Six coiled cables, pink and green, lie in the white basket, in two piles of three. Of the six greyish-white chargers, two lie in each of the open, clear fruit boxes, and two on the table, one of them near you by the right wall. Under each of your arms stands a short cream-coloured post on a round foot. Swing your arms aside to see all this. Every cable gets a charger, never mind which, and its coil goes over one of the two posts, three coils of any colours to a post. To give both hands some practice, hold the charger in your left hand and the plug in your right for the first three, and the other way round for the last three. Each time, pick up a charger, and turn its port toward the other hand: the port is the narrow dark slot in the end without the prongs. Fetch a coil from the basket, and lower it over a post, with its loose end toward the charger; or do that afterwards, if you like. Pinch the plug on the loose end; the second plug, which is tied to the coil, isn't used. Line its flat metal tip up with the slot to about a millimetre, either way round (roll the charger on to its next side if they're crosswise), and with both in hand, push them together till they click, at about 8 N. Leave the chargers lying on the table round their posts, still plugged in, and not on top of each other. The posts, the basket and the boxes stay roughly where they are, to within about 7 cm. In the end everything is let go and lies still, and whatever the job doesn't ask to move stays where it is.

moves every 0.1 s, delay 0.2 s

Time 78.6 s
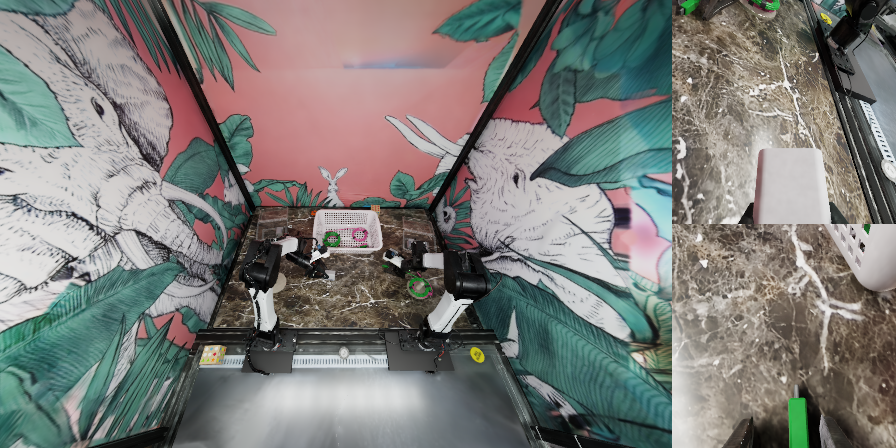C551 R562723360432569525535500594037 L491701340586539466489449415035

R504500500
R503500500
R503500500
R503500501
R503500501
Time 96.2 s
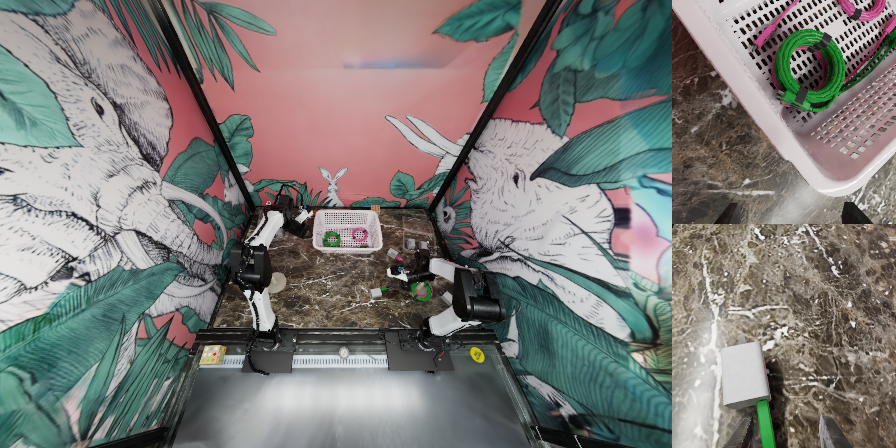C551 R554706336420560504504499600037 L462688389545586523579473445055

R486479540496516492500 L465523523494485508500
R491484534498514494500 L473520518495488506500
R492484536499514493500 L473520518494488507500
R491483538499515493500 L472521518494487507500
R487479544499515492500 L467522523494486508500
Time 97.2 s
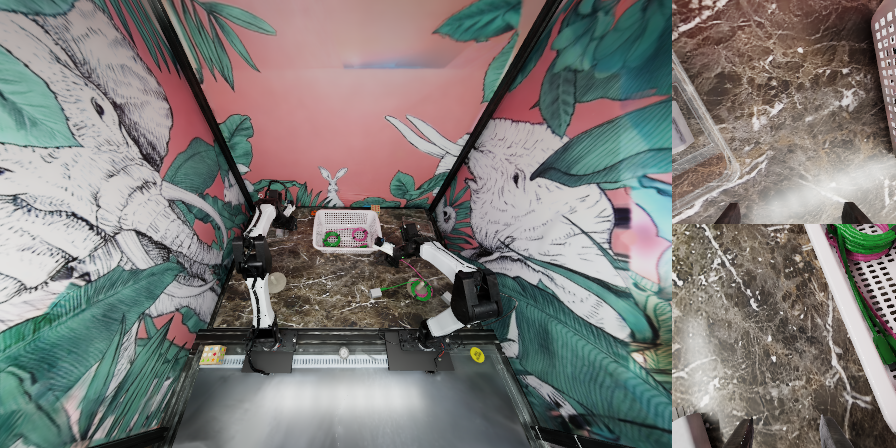C551 R544694359434574515531508595037 L441695403522594527596485475055

R492492534499514493500 L471524514493487506500
R492496537498515492500 L470524515493487507500
R486495546498516491500 L466525519493485508500
R490496535500513493500 L472524512493488506500
R492502534500514493500 L475529507492489506500
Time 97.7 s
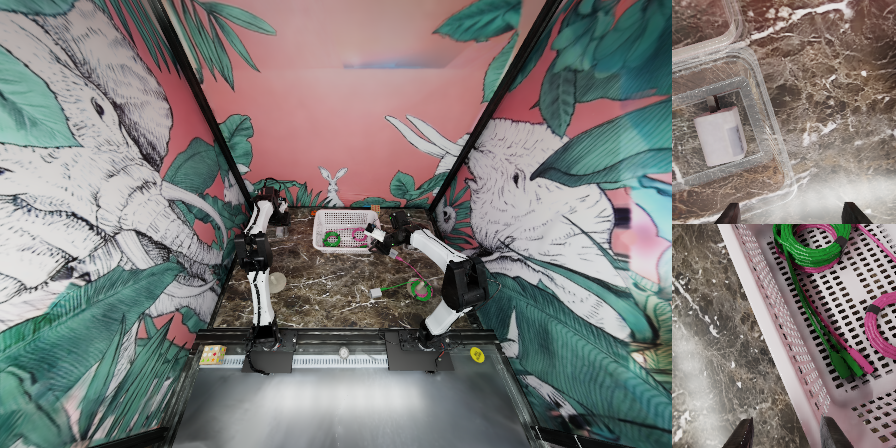C551 R538690373444580521545507589037 L430697412511595528599491491055

R493507535499515492500 L477531505491490505500
R488510545499516492500 L476534510492490506500
R487516547500516492500 L480535507492491504500
R488520544500515492500 L485535500491493503500
R490522541500515492500 L490531496491495502500
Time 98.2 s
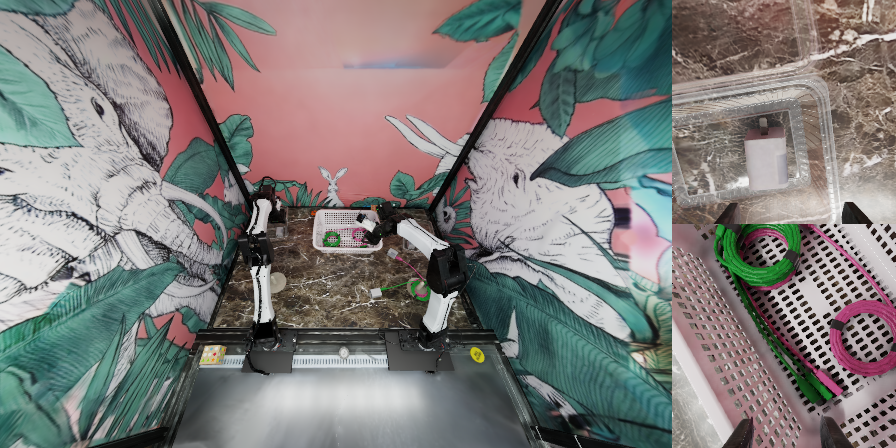C551 R532694386455586525558506581037 L422703417502597525600497503055

R493515532501512494500 L494524497493497502500
R495515527502510495500 L496521498495498502500
R497513523502509496500 L497519497495499501500
R496513524503508497500 L497519498496499501500
R495514522503507497500 L497519498496499501500
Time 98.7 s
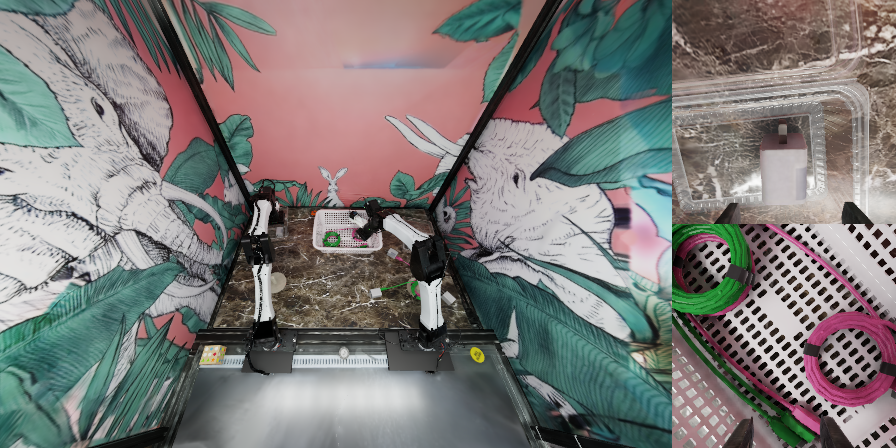C551 R529703396466590526568504573037 L420706417500598521600498506055

R496512519503506497500 L497519499496499501500
R496507518504504498500 L497519499496499501500
R497504515505503499500 L498515499497500501500
R498504514505503500500 L499505499
R497505514505503500500 L499496500
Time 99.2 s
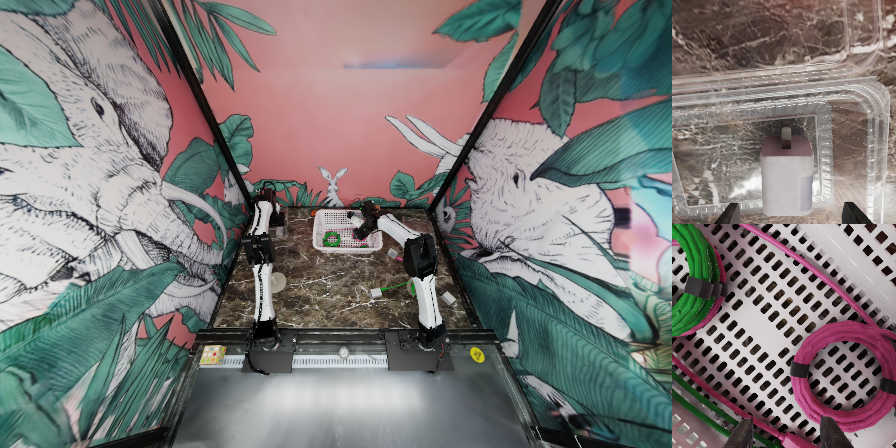C551 R528708399471592526572503570037 L419712416499599517600499507055

R497507514505502500500 L500495501
R496509514505502500500 L500495501
R496506514505502500500 L500495501
R496502514505502500500 L500495501
R497500513505501501500 L500495501
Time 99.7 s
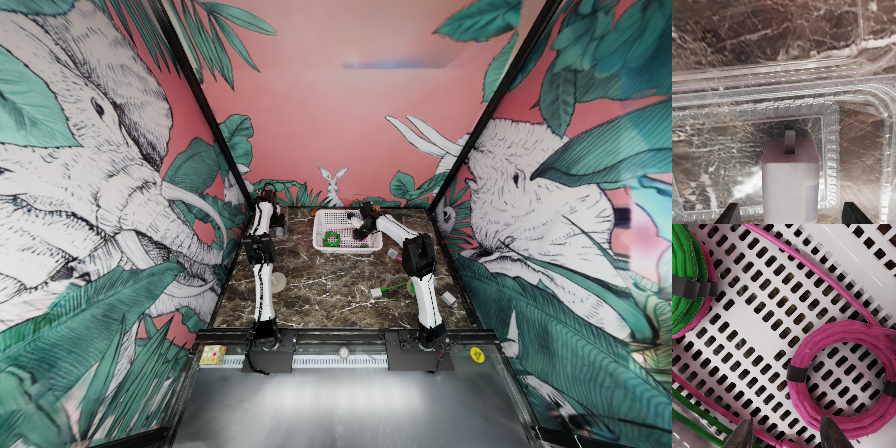C551 R528711400472592526573503569037 L419712416499599517600500507055

R497497513506501501500 L500495501
R497496513506501501500 L500495501
R497496513506501501500 L500495501
R497497511505501501500 L500495501
R498498509504501501500 L500496501
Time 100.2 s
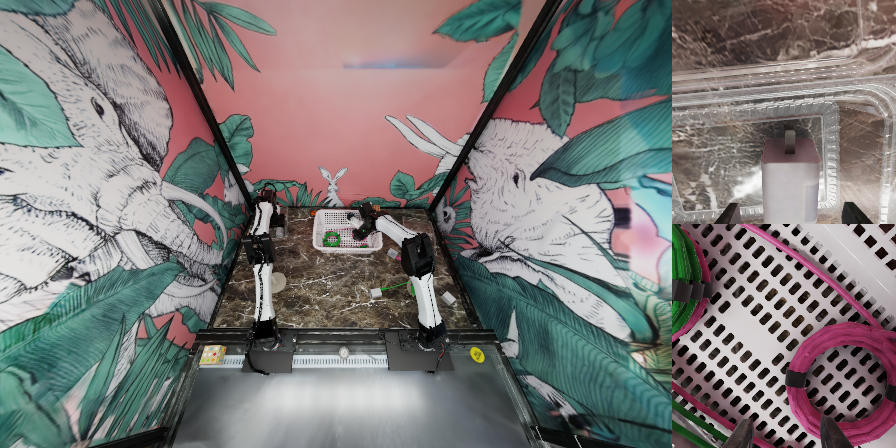C551 R527712401472592527573502568037 L419712416499599517600500507055

R498499506 L500496501
R499500503 L500496501
L500496501
L500496501
L500496501
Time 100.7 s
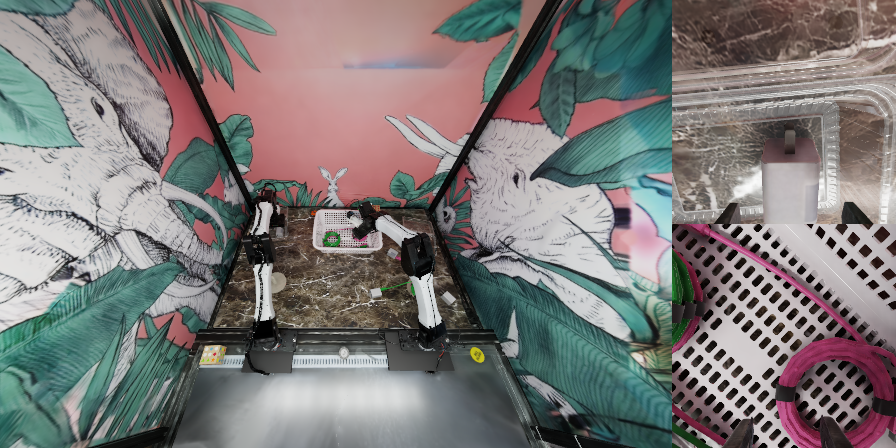C551 R527711403472591531574500568037 L419712416499599517600500507055

L500497500
hold
hold
hold
L500504499
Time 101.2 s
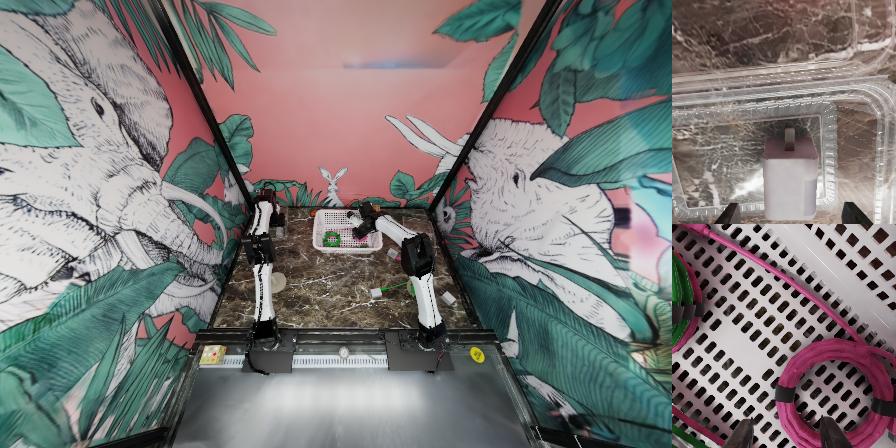C551 R527711403472591531574500567037 L419710416499598518600500507055

L500505499
L500504500
L500504500
R500507499 L500510499
R499513500 L500516498498500499500
R499518500 L500520498
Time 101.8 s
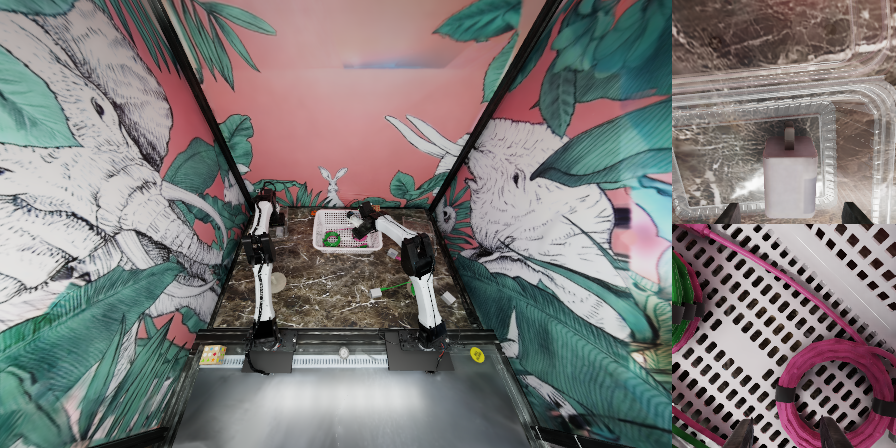C551 R527711403472591531574500568037 L419711416499598518600500507055

R500522499 L499514502
R501522497 L499511504
R501519498 L500506505
R501514498 L500502505
R501513499 L500502504
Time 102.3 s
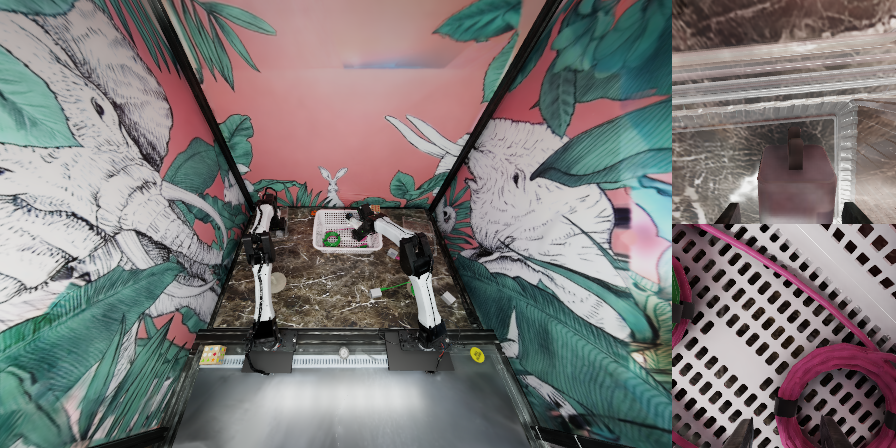C551 R526717404472591531574500568037 L419720415499599514600500507055

R501514498 L500501504
R501516497 L500501504
R502514496 L500499504
R502511496 L500498503
R501508497 L500495503
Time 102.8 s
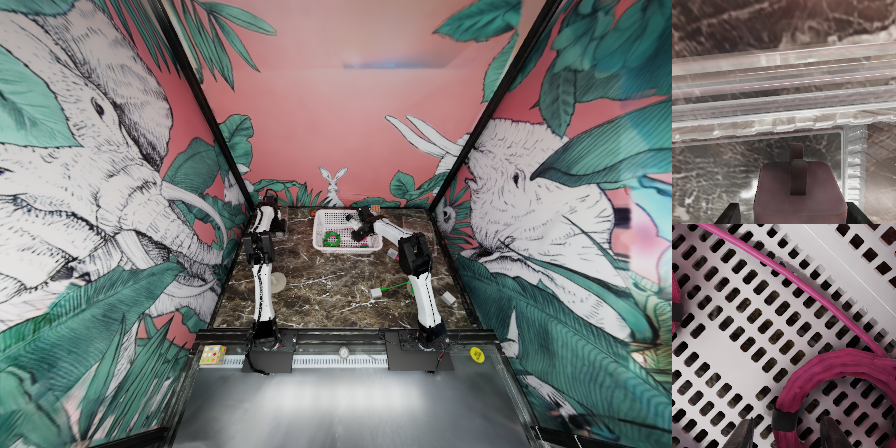C551 R526719404472591532574500568037 L419722415499599515600500507055

R501507497 L500494503
R502507497 L501495502
R502507496 L501495502
R502506496 L500495502
R501504498 L500495501
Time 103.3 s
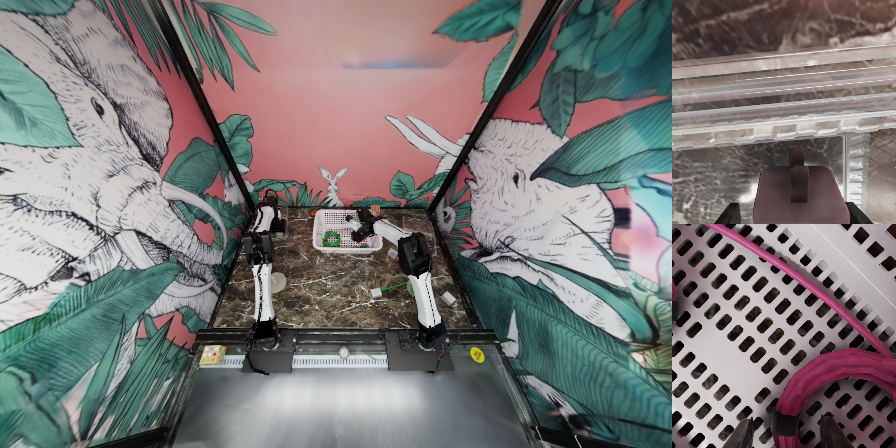C551 R526720404472591531574500568037 L419722415499599515600500507055

L500496501
L500497501
hold
hold
hold
